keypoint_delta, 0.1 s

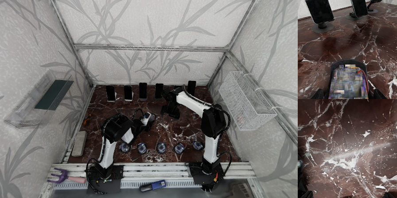R 163 759 446, -5 100 -8, 95 3 -32, 84. L 28 819 463, 59 29 75, 79 1 -62, 63. Camera 854, 2 78 63, 100 -3 0

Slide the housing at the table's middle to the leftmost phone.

R531502486498502486516501531 L473503517477500527473503504
